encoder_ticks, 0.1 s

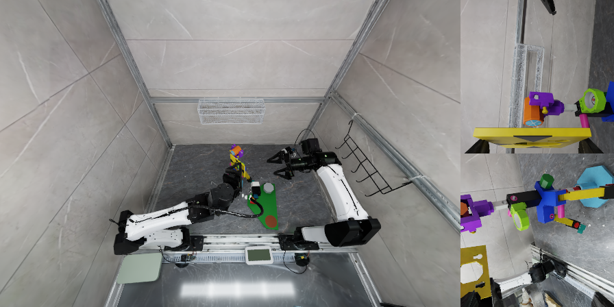R joints 4 79 86 -70 -54 35, 277 -153 334, 22 83 -51, -18 -48 -86, 94. L joints -73 63 61 -7 -48 76, 217 22 391, 90 -42 -12, -16 -7 -98, 71. Camera -122 65 910, 65 -1 -76, -1 -100 0
2088,2948,3031,1252,1429,2450,94,1213,2769,2743,1969,1498,2915,71

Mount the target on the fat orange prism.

2107,2961,3075,1256,1436,2355,95,1301,2779,2671,2119,1514,3040,30
